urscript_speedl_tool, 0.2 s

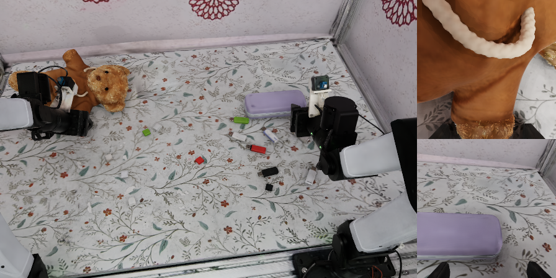R 258 596 525, -3 36 93, 99 -10 7, 67. L -369 676 532, 8 82 57, 99 -2 -12, 68. Camera 691, 0 82 58, 100 0 0

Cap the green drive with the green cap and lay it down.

speedl(in_tool([0.000, -0.039, 0.010, 0.14, -0.26, -0.27]), a=5) # right
rq_move(91) # right
speedl(in_tool([0.000, 0.000, 0.000, 0.00, 0.00, 0.00]), a=5) # left
rq_move(66) # left
